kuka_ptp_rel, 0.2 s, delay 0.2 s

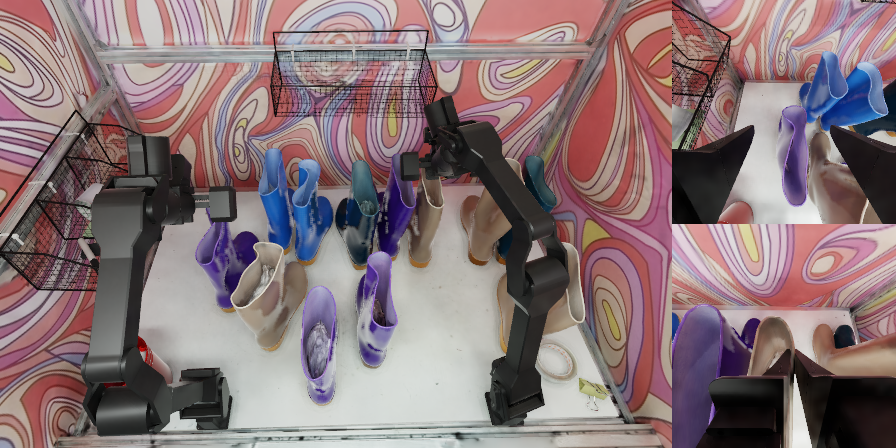R joints 19 109 118 -65 16 14, 460 -200 269, 60 -9 -80, -3 -100 9, 2. L joints 2 68 93 -70 0 0, 287 312 348, 71 1 -71, 2 -100 0, 86. Camera -208 43 874, 64 0 -77, -1 -100 -1

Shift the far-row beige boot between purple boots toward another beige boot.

R: PTP_REL {A1 -0.12, A2 0.14, A3 0.00, A4 0.03, A5 -0.06, A6 -0.09}
R: GRIP(0.0)
L: GRIP(85.6)
